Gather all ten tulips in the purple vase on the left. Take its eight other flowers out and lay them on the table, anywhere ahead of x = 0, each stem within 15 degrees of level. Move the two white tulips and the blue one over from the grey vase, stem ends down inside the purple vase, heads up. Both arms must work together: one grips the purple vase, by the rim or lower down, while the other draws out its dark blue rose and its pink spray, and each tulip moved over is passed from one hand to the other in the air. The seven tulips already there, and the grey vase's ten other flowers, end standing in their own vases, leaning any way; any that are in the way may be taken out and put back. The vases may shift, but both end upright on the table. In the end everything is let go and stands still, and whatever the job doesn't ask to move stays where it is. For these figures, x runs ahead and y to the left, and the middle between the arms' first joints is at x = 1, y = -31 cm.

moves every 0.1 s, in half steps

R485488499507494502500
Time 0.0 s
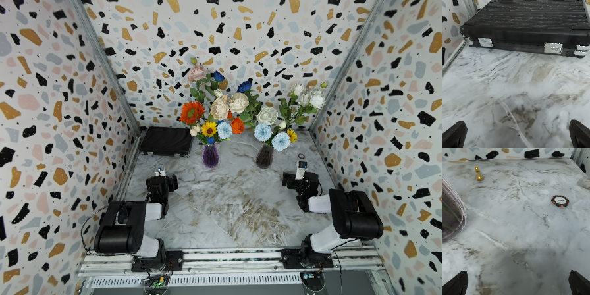C550 R600709380507546588600500492093 L430706374478543588598508521094

R468478499515488501500
R447462500527480503500
R432442505537474504500
R426428514544470503500
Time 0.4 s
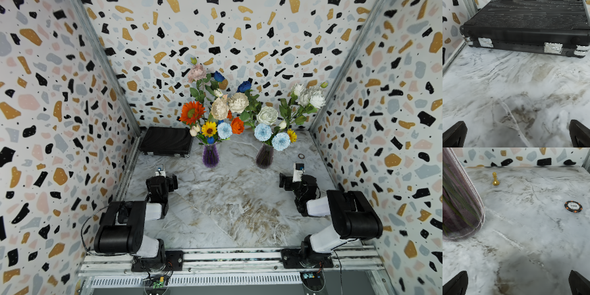C550 R593707379499539592600501501093 L430706374478543588598508521094

R421420518546470505500
R417416523546468505500
R414412527546468505500
R418404538544470505500
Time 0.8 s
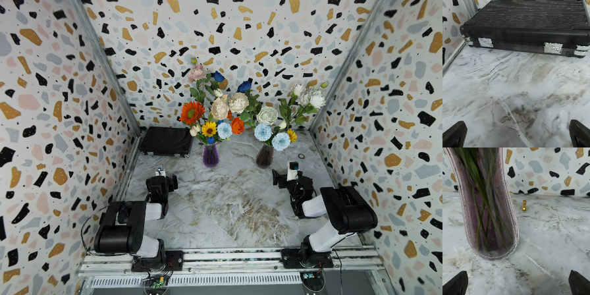C550 R581699382484522596599502516093 L430706374478543588598508521094

R421394552545470507500
R435396555543474506500
R448412544536478504500
R466446523522486503500
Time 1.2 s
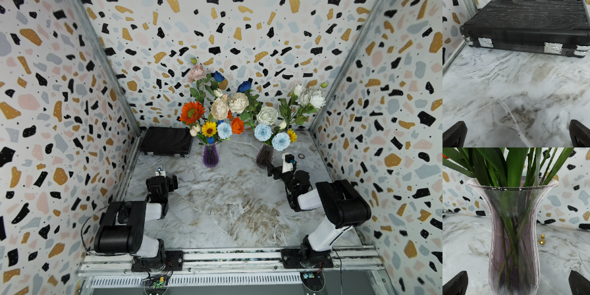C550 R572687390473505596596500527093 L430706374478543588598508521094

R478466510513490502500
R485478505509494501500
R489482504507496502500
R489482506507496502500
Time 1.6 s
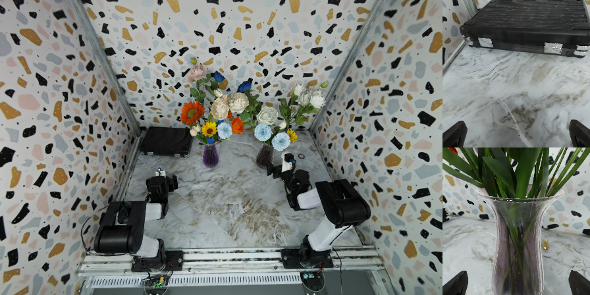C550 R571685390471503596596500529093 L430706374478543588598508521094

R489482506507496502500
R491484505507496502500
R495490504
R498496501
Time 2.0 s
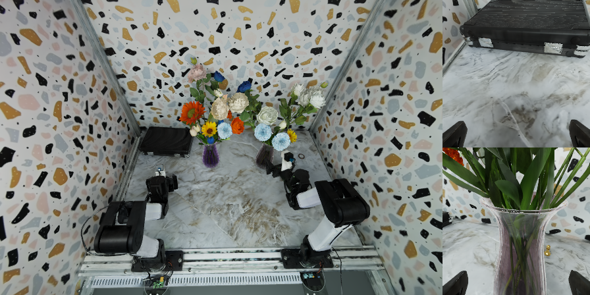C550 R570683391469500595595499531093 L430706374478543588598508521094

hold
hold
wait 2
R495502523500506500500
R490502544501510502500
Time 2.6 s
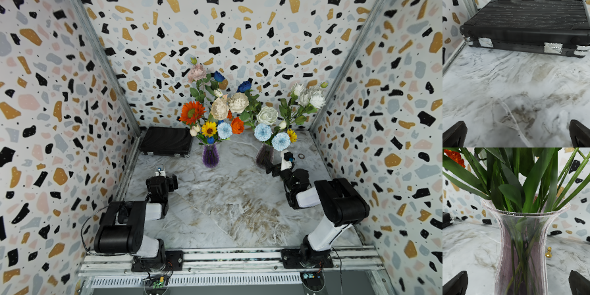C550 R569683392468499595595499532093 L430706374478543588598508521094

R487504560501512502500
R494506560501512502500
R504506541500512500500
R504508535498510501500
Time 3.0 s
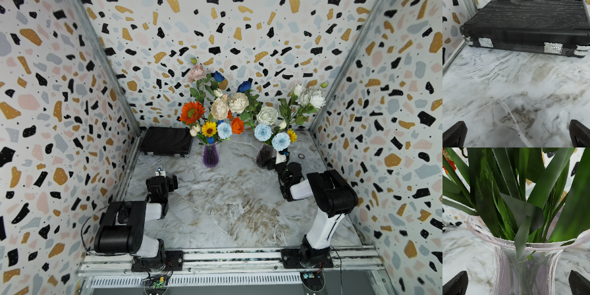C550 R566682401471497596596499529093 L430706374478543588598508521094

R502508529498508501500
R499508532
R502512525496504499500
R503514520496504499500
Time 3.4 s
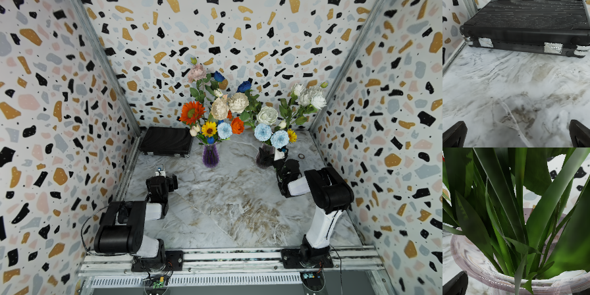C550 R565681405472495596596499528093 L430706374478543588598508521094

R502518518493504498500
R502520518493504498500
R500518519493504498500
R500520519493504498500
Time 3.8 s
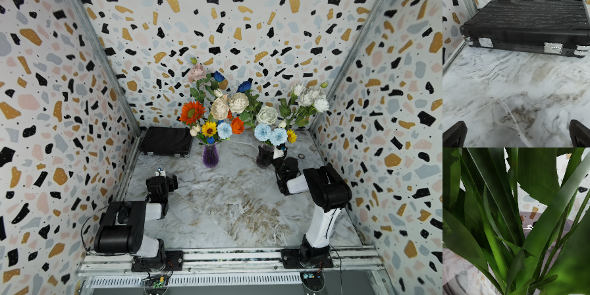C550 R564681408472494596596499528093 L430706374478543588598508521094

R501520515493504498500
R505522509491504499500
R506522504491504499500
R506522504491504499500
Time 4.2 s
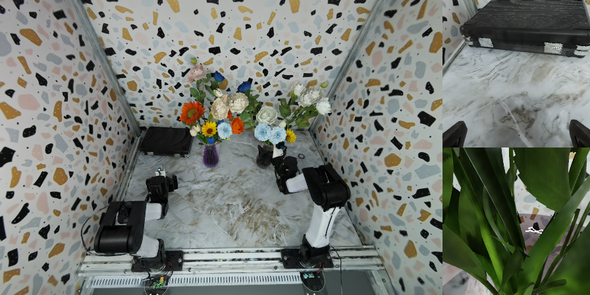C550 R564681409472494596596499528093 L430706374478543588598508521094

R506522504491504499500
R506522504491504499500
R506522504491504499500
R505518502493504498500
R503508501
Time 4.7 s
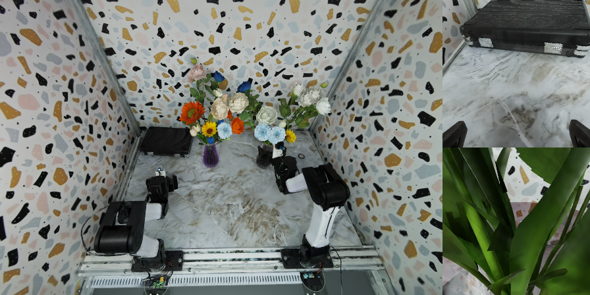C550 R565684410474498596597499526093 L430706374478543588598508521094

hold
R499494498
R497494499
R497494499
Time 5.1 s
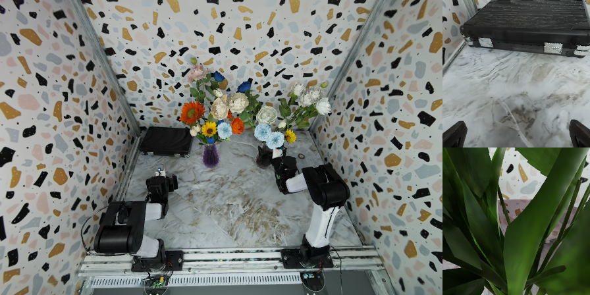C550 R565684410475499597597499525093 L430706374478543588598508521094

R497494499
R499494498
R497494499
R497494499
R499494498
R497494499503498501495
R497494499503498501495
R499494498503498501492
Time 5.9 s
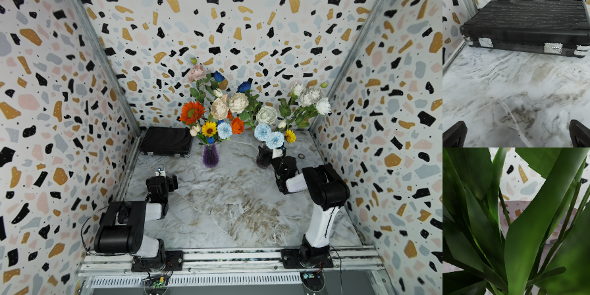C550 R565684410474498597597499526087 L430706374478543588598508521094

R500496500502500499492
R500498500500500500492
R500500500500500500492
R500500500500500500492
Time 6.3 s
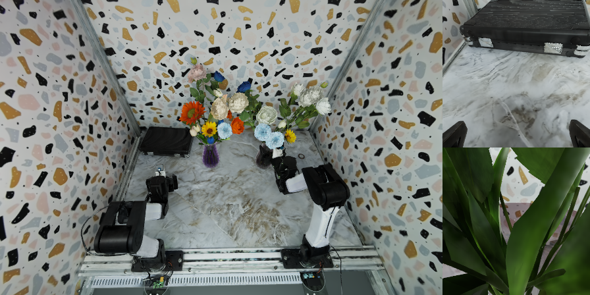C550 R565684410475498597597499525075 L430706374478543588598508521094

R500500500500500500492
R500500500500500500492
R500500500500498500492
R500500500500498500495
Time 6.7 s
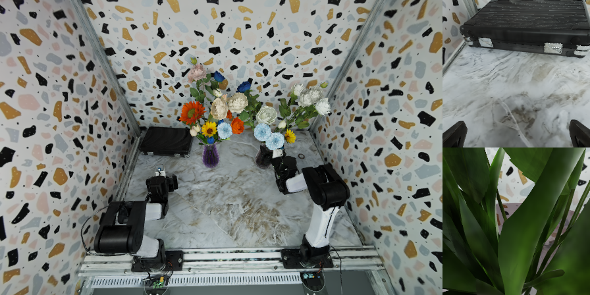C550 R565684410475498597597499525071 L430706374478543588598508521094

R500500500500498500495
R500500500500498500506
hold
hold
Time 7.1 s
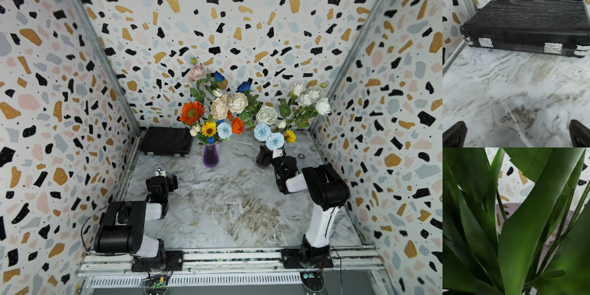C550 R565684410474498597597499526071 L430706374478543588598508521094

hold
R516500486500494500500
R534498471500490500500
R548500455500484500500
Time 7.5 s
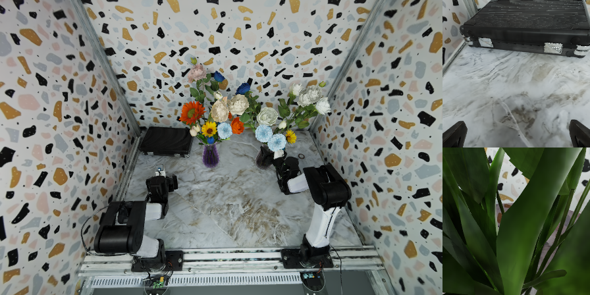C550 R566684408469497595595499531071 L430706374478543588598508521094

R563498445500484500500
R567500444498484501500
R563498444498482501500
R538498459498486501500
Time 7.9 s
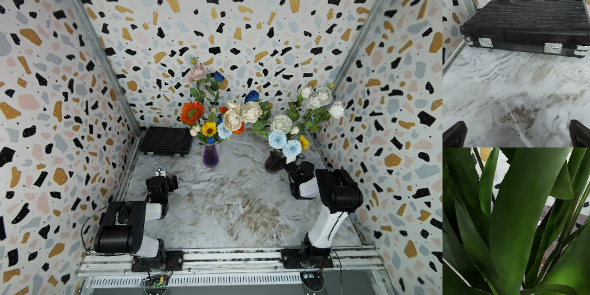C550 R577684400461497592592499539071 L430706374478543588598508521094

R529498462498486501500
R525498463499488503500
R527498463499488503500
R526498467499492503500
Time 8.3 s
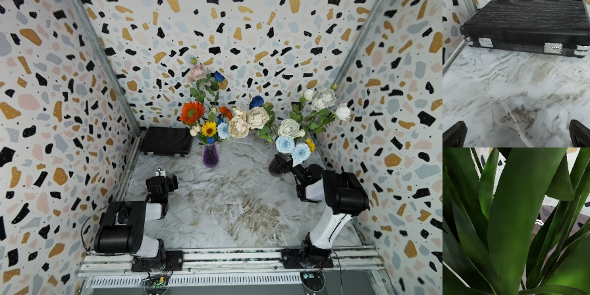C550 R581684396454497589589499546071 L430706374478543588598508521094

R522498473499494503500
R519496476499496503500
R520496478499496503500
R522496479
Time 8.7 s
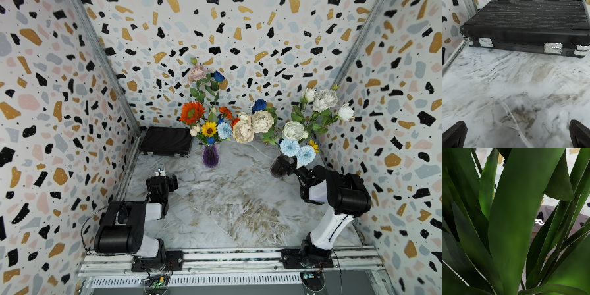C550 R584684393450497586587499550071 L430706374478543588598508521094

R521496482499500503500
R521496482499500503500
R520496484
R515496488
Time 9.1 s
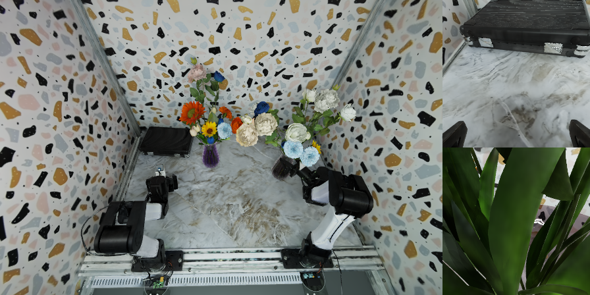C550 R586684391447497585585499553071 L430706374478543588598508521094

R512496492
R511496494499506503500
R511496494499506503500
R511496494499506503500
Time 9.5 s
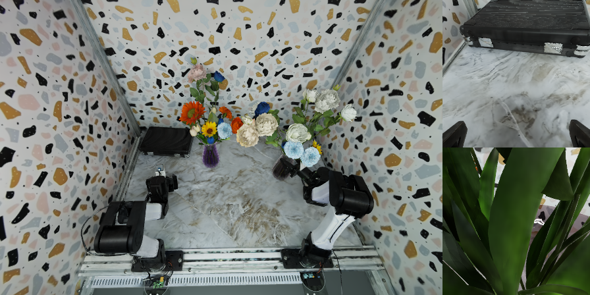C550 R586684391447497585585499553071 L430706374478543588598508521094

R509496497499506503500
R506496500
R505496502
R505496502
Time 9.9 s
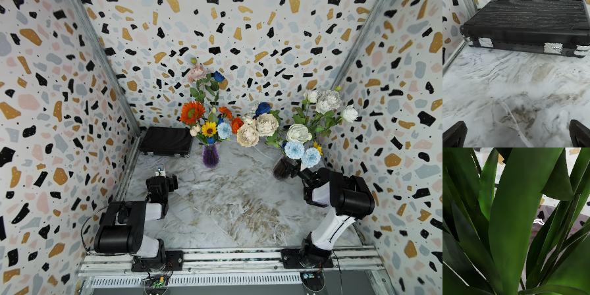C550 R586684390448497585586500552071 L430706374478543588598508521094

R505496502
R503496503
R503496501
hold
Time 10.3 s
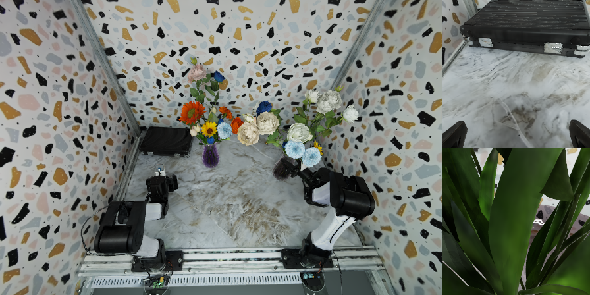C550 R587683390449497586586501551071 L430706374478543588598508521094

hold
hold
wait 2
R500498500502500499522
R500498500502500499522
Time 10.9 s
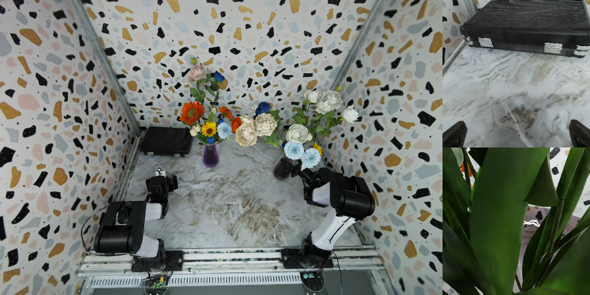C550 R587682390450496586586501550086 L430706374478543588598508521094

R499502498501500497514
R497510499
R507512483
R516510467
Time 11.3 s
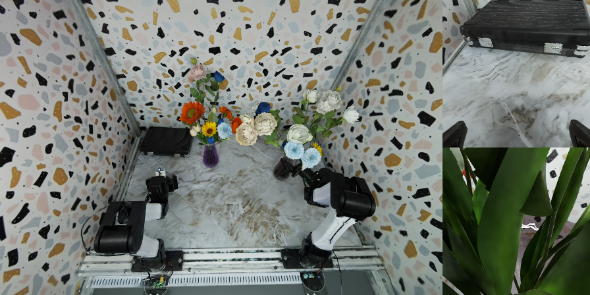C550 R589682389451496587587501549093 L430706374478543588598508521094

R527504446
R529492432497494497500
R527484422496492495500
R524486419494490494500
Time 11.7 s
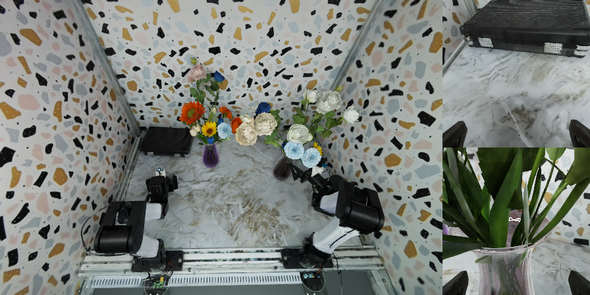C550 R597678379454495589589499546093 L430706374478543588598508521094

R514500431490488497500
R477526436487482500500
R446548439484478504500
R432550441486478503500
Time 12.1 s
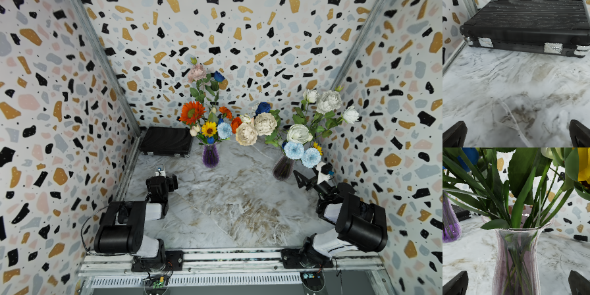C550 R596678369451497587587499549093 L430706374478543588598508521094

R424540455492478501500
R414534467496478499500
R407534472497478499500
R409524488499482496500
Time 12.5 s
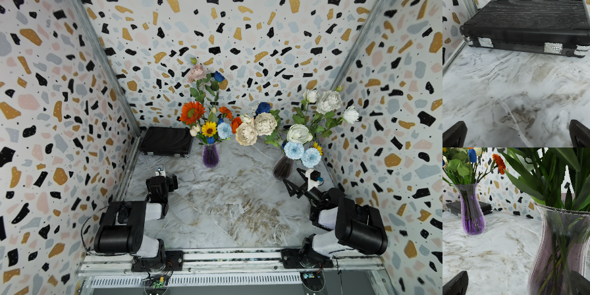C550 R582683363441499580580502559093 L430706374478543588598508521094

R415516507501486496500
R422512520498490494500
R427510528498494494500
R429506540496496495500
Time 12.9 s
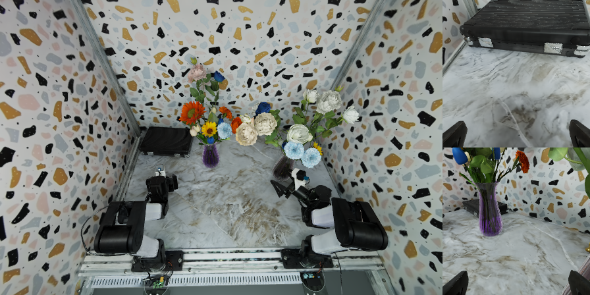C550 R567683364433499574574499567093 L430706374478543588598508521094

R428506547496496495500
R426512548492496494500
R426516548492496494500
R425516546491496493500
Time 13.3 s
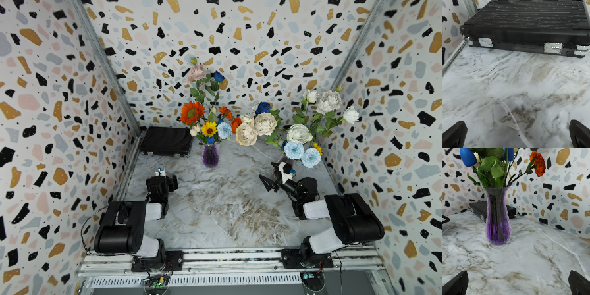C550 R554681370429499570570498571093 L430706374478543588598508521094

R425518546491494493500
R423520547491492493500
R421522547491492493500
R420526548492488494500
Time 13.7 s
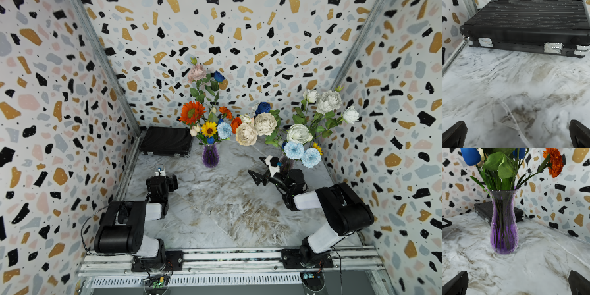C550 R541680376425501566566498575093 L430706374478543588598508521094

R420526550494484496500
R421526552495480498500
R421528552496476499500
R418526549499472503500
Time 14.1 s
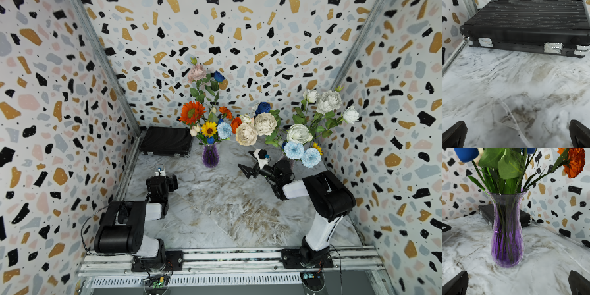C550 R530681386420500560560498580093 L430706374478543588598508521094

R418528544497470503500
R420526537498468505500
R427520528499470504500
R438520522499472503500
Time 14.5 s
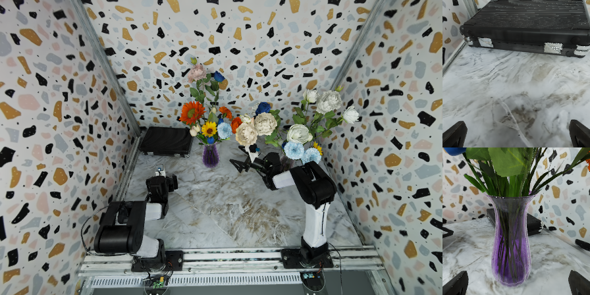C550 R519683394413497550550499587093 L430706374478543588598508521094

R446522515499476503500
R456522507496480501500
R462526505496482499500
R465524502496484499500
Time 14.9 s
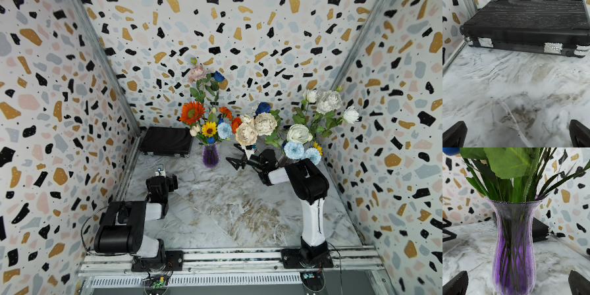C550 R515682397410495544544498590093 L430706374478543588598508521094

R467526503496484499500
R467530503494486500500
R469532503493486498500
R469530503495486498500
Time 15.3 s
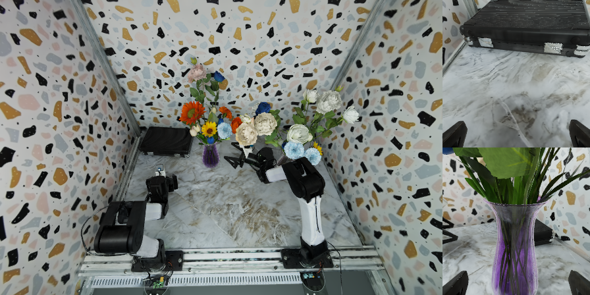C550 R512682399409493540540498591093 L430706374478543588598508521094

R471526502495488498500
R477528500495490498500
R480532497492492496500
R483534493492492496500
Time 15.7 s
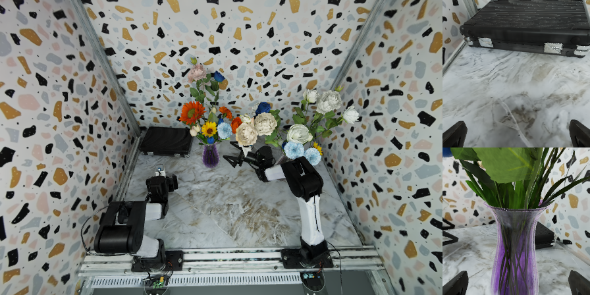C550 R511682400408492538539498592093 L430706374478543588598508521094

R483534495492494496500
R483532495492494496500
R483532495492494496500
R485528495492494496500
R490518497495496498500
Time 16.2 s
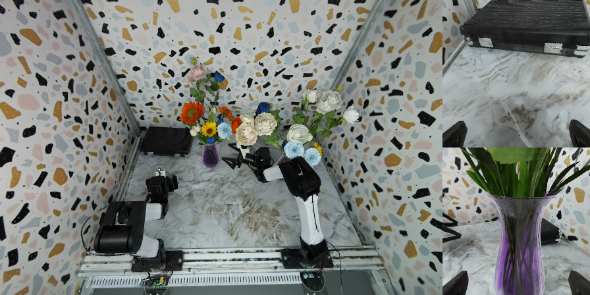C550 R509685399407495536536500593093 L430706374478543588598508521094

R497506499
hold
hold
hold
R483498512503500508500
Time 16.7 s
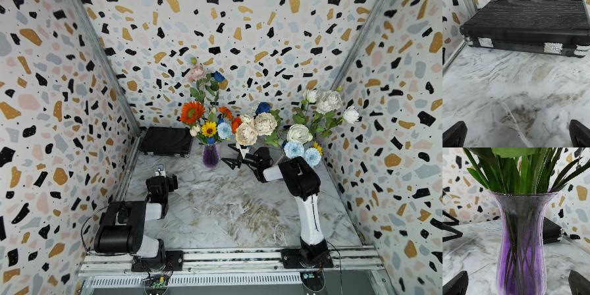C550 R509686399407495536536500593093 L430706374478543588598508521094

R465498521505500515500
R445496530508500523500
R437494531510502528500
R441484532512504528500
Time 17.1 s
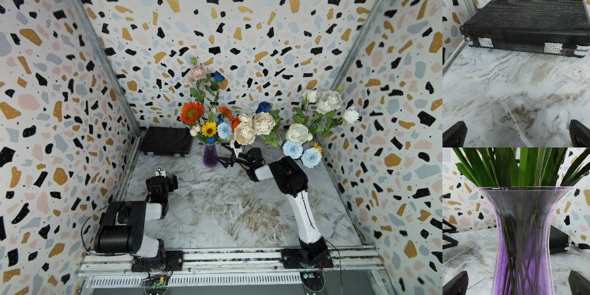C550 R498688403406486533533501594093 L430706374478543588598508521094

R453478530511506526500
R476474521509508520500
R481476519509508518500
R483482517507508514500
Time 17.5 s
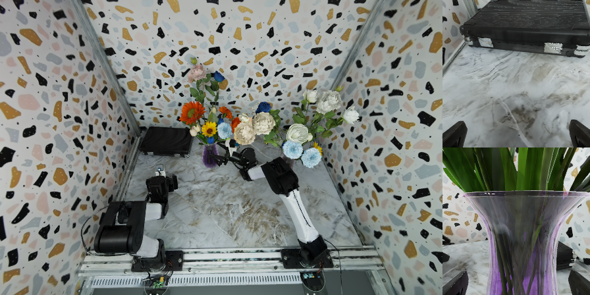C550 R492687406408477532533500594093 L430706374478543588598508521094

R480488516505506513500
R484494510503506509500
R489494510503506509500
R491494512503506509500
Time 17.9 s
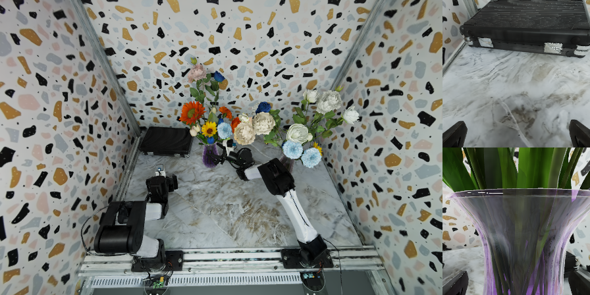C550 R488686408409473532533500594093 L430706374478543588598508521094

R491494512503506509500
R489494510503506509500
R489494510503504508500
R494494508503504508500
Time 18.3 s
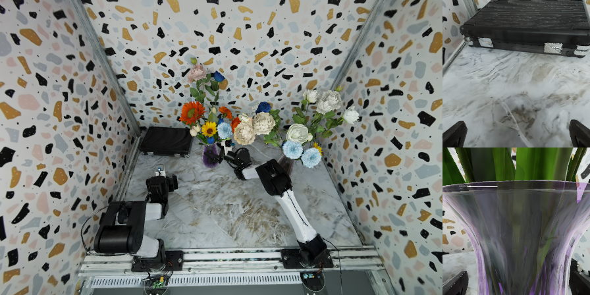C550 R486686409410470532533500594093 L430706374478543588598508521094

R500496506502504506500
R504500505499506504500
R504498505501506504500
R504498505501506504500
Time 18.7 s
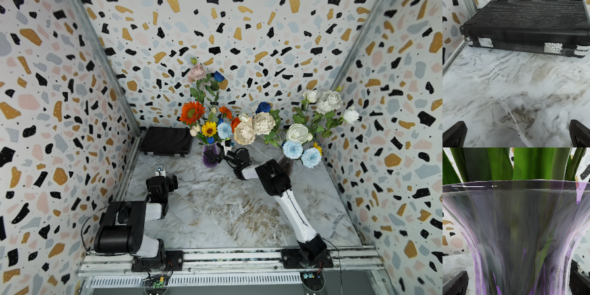C550 R486686409410469532534500594093 L430706374478543588598508521094

R503498503
R503498503
hold
hold
